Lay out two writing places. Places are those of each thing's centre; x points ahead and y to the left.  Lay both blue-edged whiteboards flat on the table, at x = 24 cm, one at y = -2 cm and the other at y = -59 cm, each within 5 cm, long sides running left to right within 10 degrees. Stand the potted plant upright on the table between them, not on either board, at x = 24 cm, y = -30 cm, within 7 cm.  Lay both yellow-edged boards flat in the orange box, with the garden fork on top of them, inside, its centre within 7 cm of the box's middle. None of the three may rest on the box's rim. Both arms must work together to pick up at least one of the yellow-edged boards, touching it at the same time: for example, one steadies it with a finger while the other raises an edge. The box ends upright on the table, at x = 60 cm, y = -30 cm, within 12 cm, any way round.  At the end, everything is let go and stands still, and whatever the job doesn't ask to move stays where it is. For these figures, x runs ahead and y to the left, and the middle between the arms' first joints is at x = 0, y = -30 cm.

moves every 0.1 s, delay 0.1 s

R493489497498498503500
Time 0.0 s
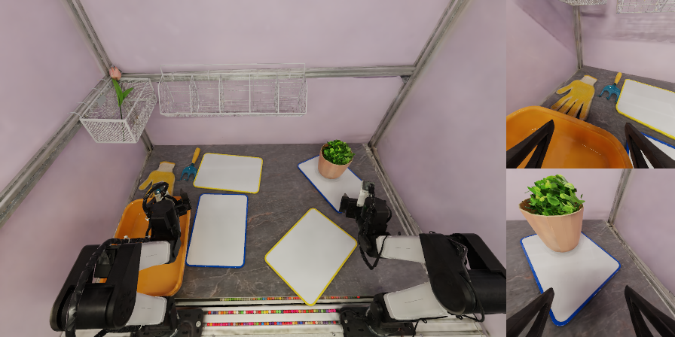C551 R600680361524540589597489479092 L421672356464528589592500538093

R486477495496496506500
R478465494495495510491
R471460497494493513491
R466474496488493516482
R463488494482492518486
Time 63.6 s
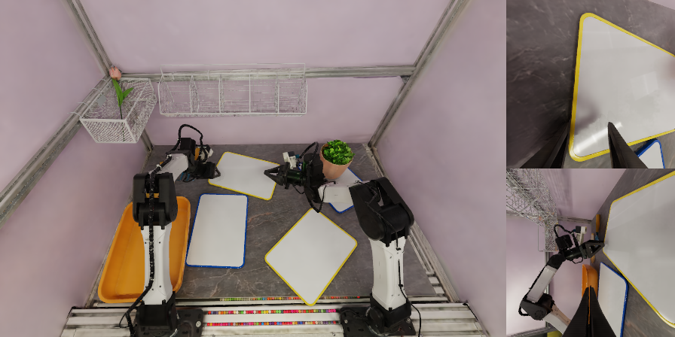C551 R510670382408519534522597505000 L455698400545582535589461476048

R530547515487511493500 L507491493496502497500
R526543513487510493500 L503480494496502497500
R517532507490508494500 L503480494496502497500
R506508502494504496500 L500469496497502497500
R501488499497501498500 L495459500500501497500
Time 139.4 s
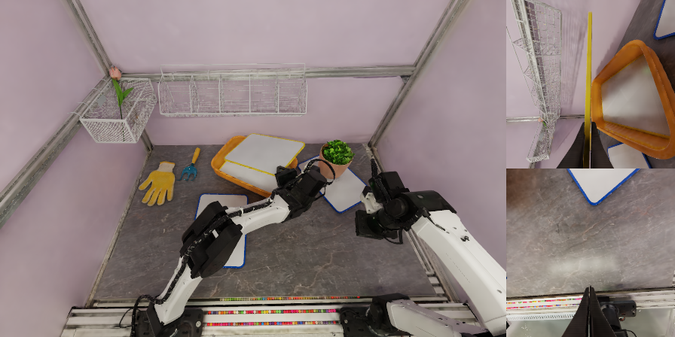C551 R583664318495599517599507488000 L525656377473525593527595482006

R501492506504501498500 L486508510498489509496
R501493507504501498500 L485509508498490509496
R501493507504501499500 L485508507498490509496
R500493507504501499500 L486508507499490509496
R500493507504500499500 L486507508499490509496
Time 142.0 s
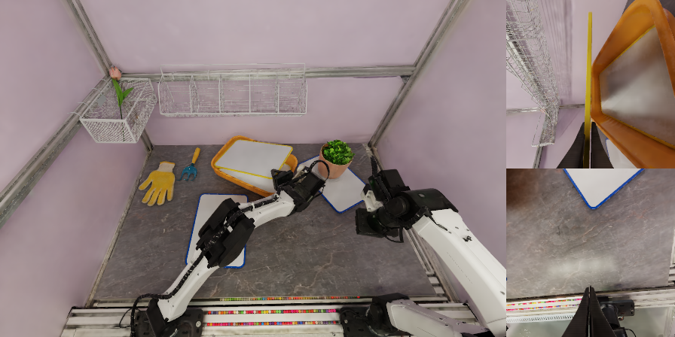C551 R583662319497598519599505488000 L520667381458524587521596484006

L503533499
L503536498
L503532498
L503520498
L504512498
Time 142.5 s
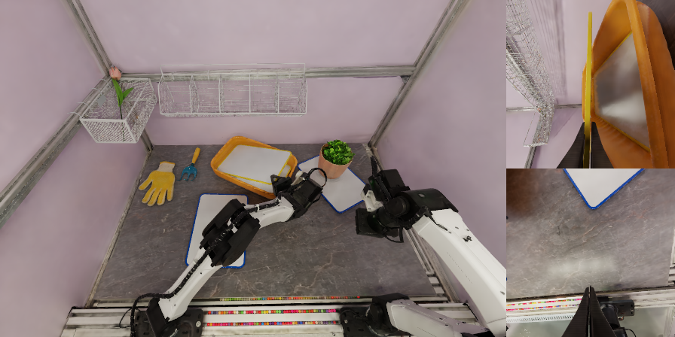C551 R583662319497598519599505488000 L520677381458524587521596484006

L503504499500501499514
L502501499500501499512
L502500499498501496519
L503500499495502492509
L503499499492502489515
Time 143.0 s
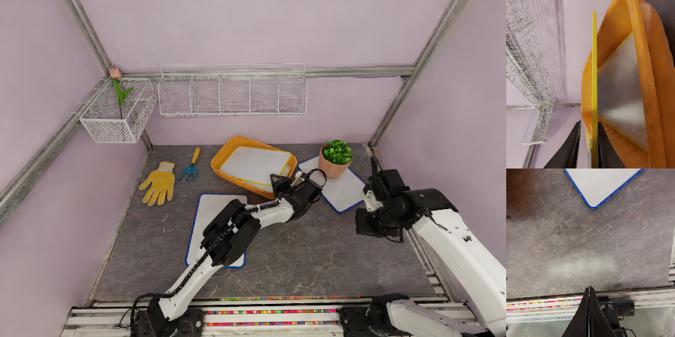C551 R583662319497598519599505488000 L519676380456523587523596486026

L504496500491503486510
L504498500489503484513
L503501499488504484508
L504500498488503483511
L504499498488503482507
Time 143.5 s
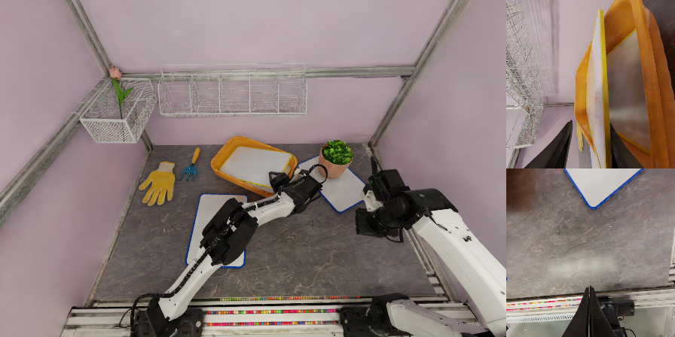C551 R583662319497598519599505488000 L519677381459535584535591479046

L505497497489503481508
L505499496488504481500
L506500495488504481507
L507500495488504481500
L509502494488504481500
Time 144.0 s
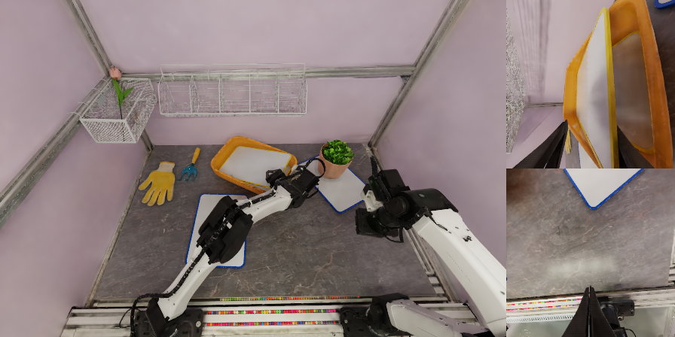C551 R583662319497598519599505488000 L518677382465547581549583473058

L510504493487504481500
L511505493487504481500
L512506492487504481500
L512506491487505481500
L513507490487505480500
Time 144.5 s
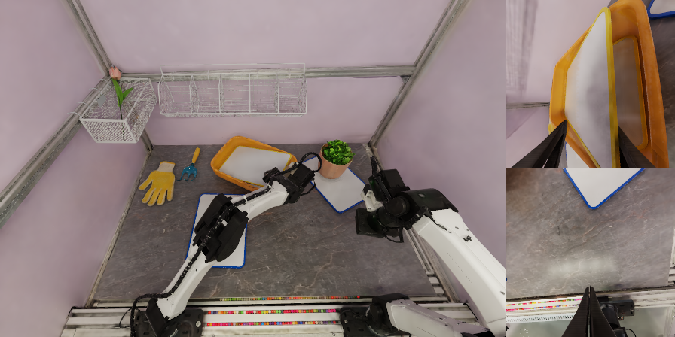C551 R583662319497598519599505488000 L518679382473558577562572467058

L513508489487505480500
L513509489486504480500
L513510488486505481500
L513510488486505481500
L513511486486505481500
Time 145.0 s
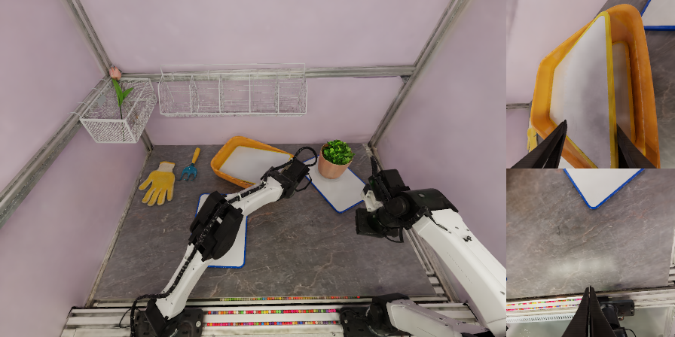C551 R583662319497598519599505488000 L518681382484568571573557462058

L514511486486505481500
L515510485486505481500
L517509484486505481500
L518508483486505480500
L519507482486506480500
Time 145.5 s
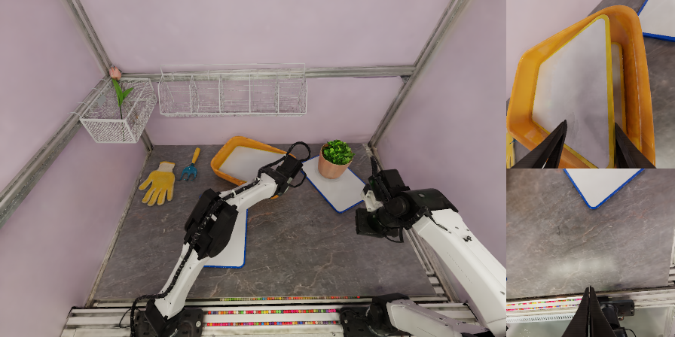C551 R583662319497598519599505488000 L519683382494575566581542459058

L519505482488506484500
L519504482490506488500
L518491482491506491500
L518480482492506492500
L520466481492506493500
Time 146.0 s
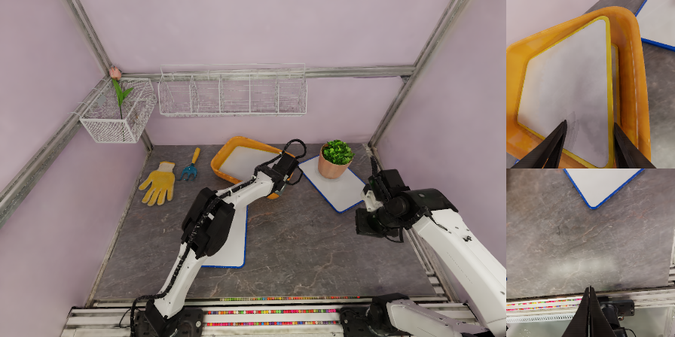C551 R583662319497598519599505488000 L520683382501579561585532457058

L519455482494505494500
L515464484495505495500
L509483482493505496500
L504499481491505498500
L505501483492504498500
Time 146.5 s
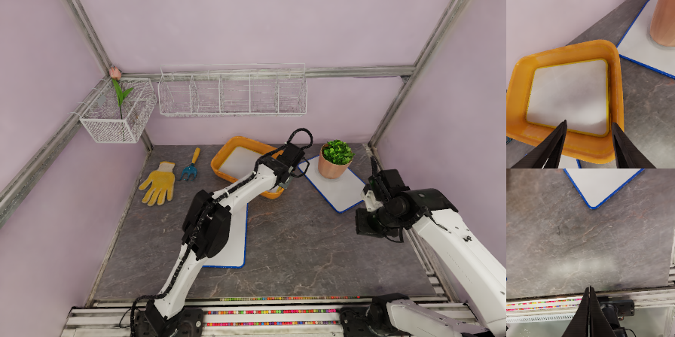C551 R583662319497598519599505488000 L523672381504578562585530456058

L507499485493504497500
L508498486494504496500
L508496488495504496500
L508494492497504496500
L506493495498503497500
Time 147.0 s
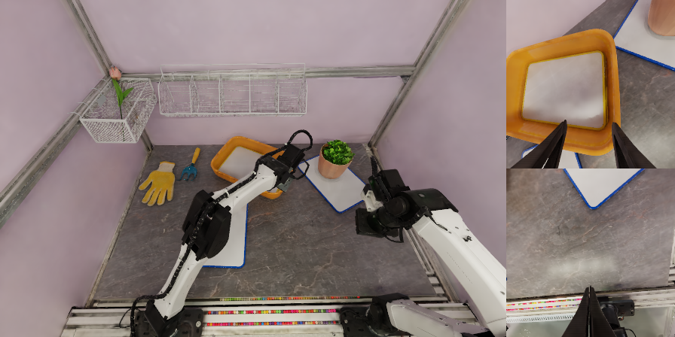C551 R583662319497598519599505488000 L524673378506582557584526453058

L503494498
L501497500
hold
hold
hold
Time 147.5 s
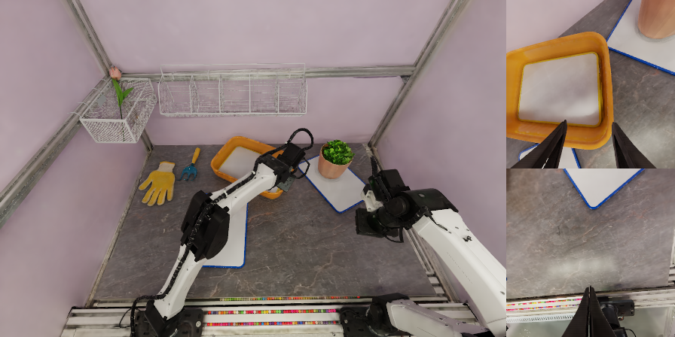C551 R583662319497598519599505488000 L525672377509582556584524451058

hold
R487504496500494500500 L488502499498493497500
R473507492500487500500 L477503497495487493500
R462510489500482501500 L468505495493482490492
R461513488500481500500 L462507497492478489492
R462514489500482500500 L460509499492477489489
R462514490500482500500 L462511498491477489493
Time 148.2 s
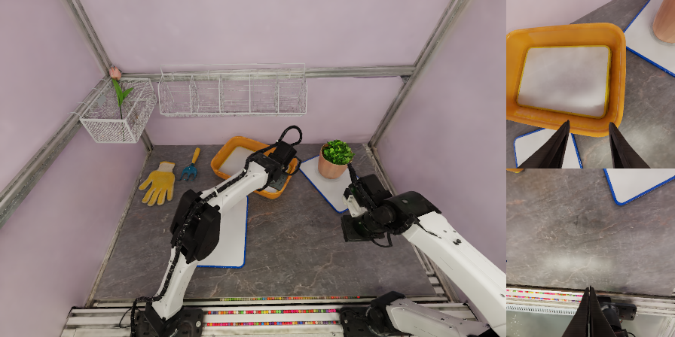C551 R568664315492598518599506514000 L515670376507585553594513467048

R462514491500483500500 L464513496491478490489
R462516492499484500500 L465513495491478490492
R461516492499485500500 L464513494491478491488
R461516492499485500500 L463514494490478491491
R460516492499486500500 L463514495490477491488
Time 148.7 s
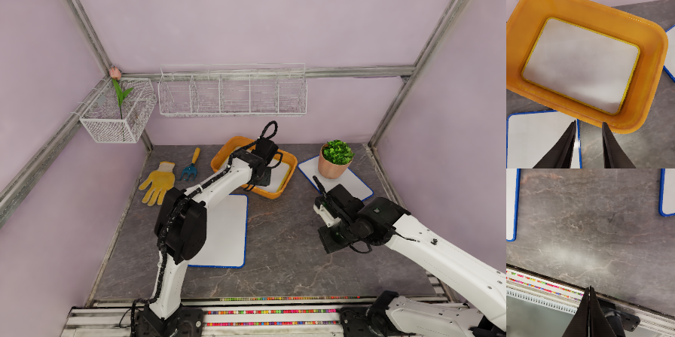C551 R552667310487598514592506539000 L501671376505588547600499493029

R459514493500487500500 L462514495490477492492
R458512495500488500500 L463515495490477492489
R456510496501488501500 L463516494490478493492
R455509498501489502500 L464517494490478493491
R456509497501490502500 L464517493490478493495
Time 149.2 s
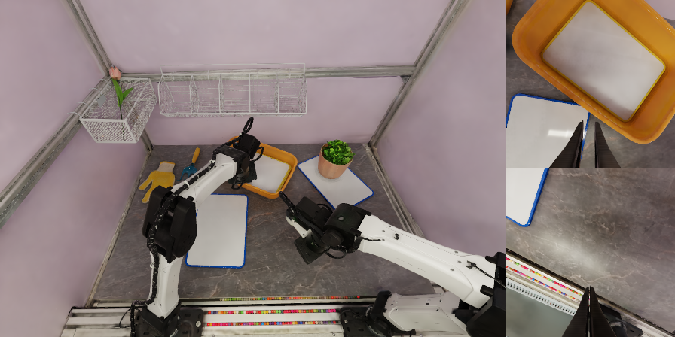C551 R536673306487599510582506557000 L487673377502591541597488521011

R456510496501491501500 L465518494490477493495
R456511495501491501500 L465518494490477493500
R456512495500492501500 L466519494490477493494
R457513496500493501500 L466521494490477493500
R457513496500494500500 L467523494490477494500
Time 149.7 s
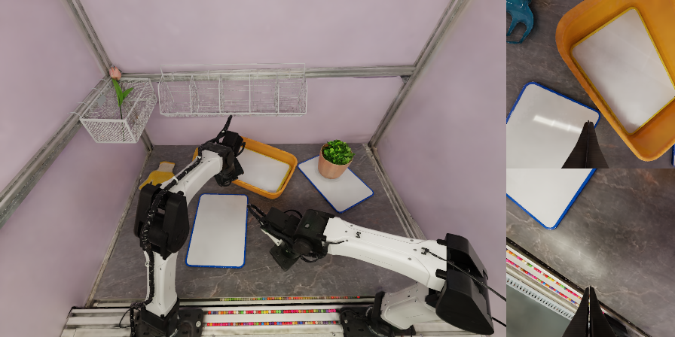C551 R519677303486599507573505568000 L475675378501593536586481548000

R457514494500494500500 L467525494489477494500
R457515494500495500500 L469528495489477494500
R459517494499495499500 L469531495488476494500
R460518494499496499500 L471536497487476494500
R460519494499496499500 L472540498486476493500
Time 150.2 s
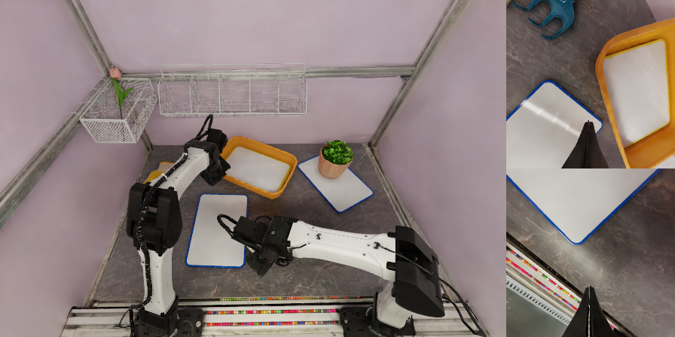C551 R501682300486599506567505574000 L463676379500595531566477571000

R474515495 L481536497488483495500
R477515496499498499500 L484534497489485496500
R480515496 L486532497490486496500
R477516496499499498500 L486533499490485496500
R486515495499499497500 L487532496490488497500
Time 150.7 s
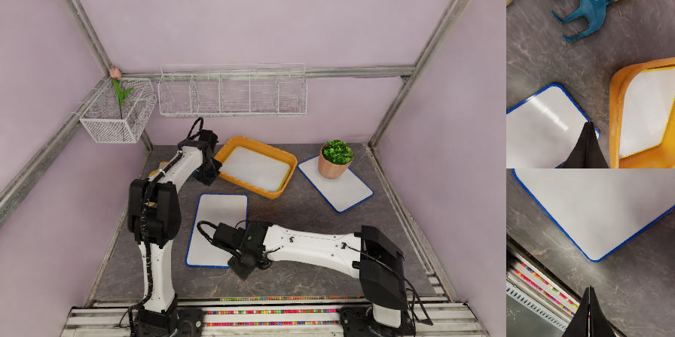C551 R490686298485599505564506577000 L457682381502597526549477584000

R490514496499499497500 L489531495490490498500
R493513497499499497500 L492529494490492498500
R491513498 L492528495491492499500
R493514496499500497500 L491529495491493499500
R495514496498500497500 L491529494491493499500
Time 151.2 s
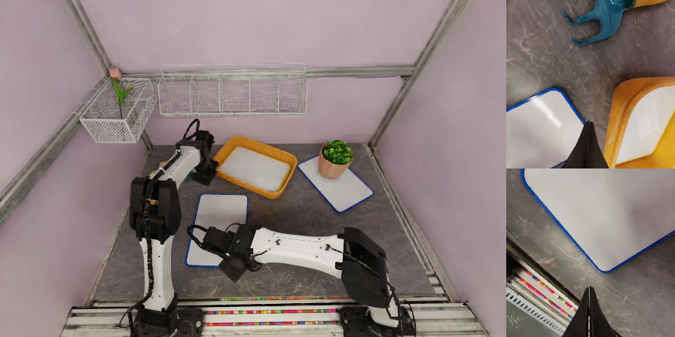C551 R485689297485599505563506578000 L454685382502597523541478589000

R495513496498500497500 L491529494491494499500
R495513497499500497500 L492528494491494499500
R495513497499500497500 L492528494491494499500
R499512496499500496500 L493527493491495500500
R501510497499500497500 L494526492491497500500
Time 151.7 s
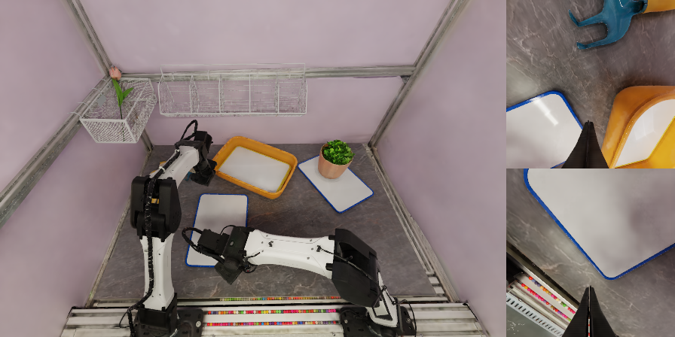C551 R482690297486599504562505578000 L453686383503597522535478591000

R503509498499500497500 L495525491491498500500
R503509498499500497500 L495524491492498501500
R503509498499500497500 L495524491492498501500
R503508498499500497500 L495524491492498501500
R503508498 L495521492493498501500
